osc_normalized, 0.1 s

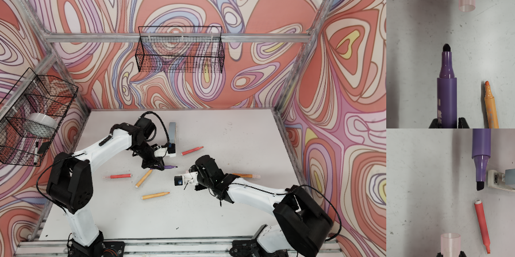R 282 -51 92, 57 49 -67, 75 3 66, 14. L 303 77 106, -11 -47 -87, -99 -4 15, 15. Camera -120 -54 878, 63 -1 -77, -1 -100 0

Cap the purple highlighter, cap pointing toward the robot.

[0.000, 0.000, -0.003, -0.004, -0.001, -0.001, 1.00, -0.002, -0.002, 0.000, 0.000, 0.000, 0.000, 1.00]
